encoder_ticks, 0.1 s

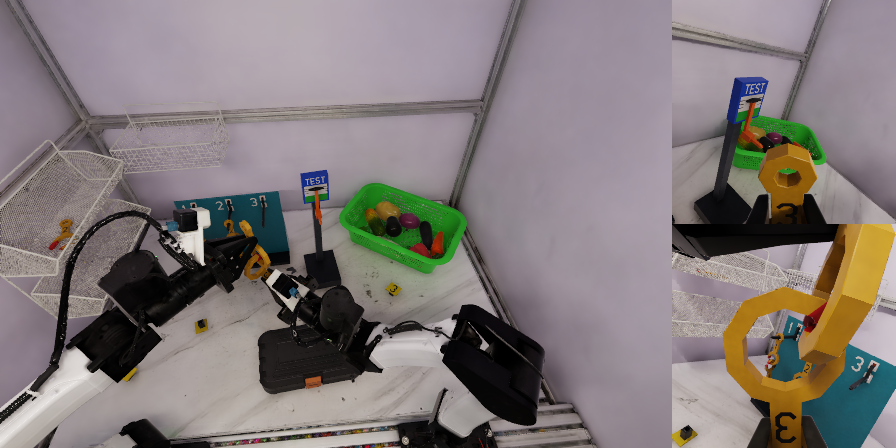R joints 54 85 36 58 4 -19, 268 50 265, 64 75 13, 69 -65 31, 16. L joints -37 54 52 2 9 -18, 271 73 381, 70 -71 0, -68 -67 30, 15. Camera -126 -65 822, 69 -5 -72, -8 -100 -1
2658,3013,2454,2706,2097,1833,16,1633,2664,2641,2074,2146,1847,15

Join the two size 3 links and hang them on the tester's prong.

2686,3028,2452,2747,2154,1949,0,1607,2661,2665,2052,2116,1972,0
